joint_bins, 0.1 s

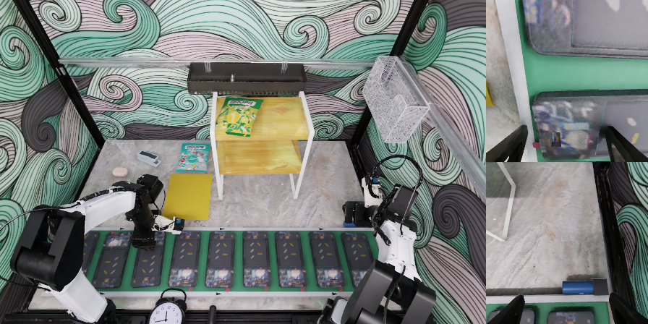R joints -32 75 46 -24 -22 -25, 314 -433 142, 69 1 -72, 0 -100 -1, 90. L joints -14 97 58 -54 1 72, 260 232 44, -5 1 -100, -100 -5 5, 77. Camera -130 -60 887, 65 -1 -76, 0 -100 1

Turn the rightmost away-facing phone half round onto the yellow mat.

128 128 128 128 128 128 247 127 128 133 123 128 129 216
